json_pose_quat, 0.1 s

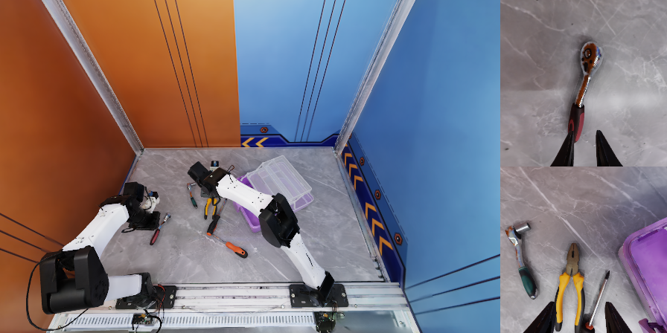R 384 86 118, 50 9 -86, 3 -100 -9, 47. L 243 327 77, 18 -4 -98, -6 -100 3, 21. Camera -131 -65 883, 65 0 -76, -1 -100 0
{"right": {"position": [0.384, 0.086, 0.118], "rotation": [0.047, -0.965, -0.005, -0.258], "gripper": 0.047}, "left": {"position": [0.243, 0.327, 0.077], "rotation": [0.017, 0.995, -0.031, 0.090], "gripper": 0.021}}

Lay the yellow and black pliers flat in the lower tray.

{"right": {"position": [0.389, 0.095, 0.100], "rotation": [0.021, -0.963, 0.019, -0.268]}, "left": {"position": [0.229, 0.338, 0.067], "rotation": [0.009, 0.994, -0.071, 0.081]}}
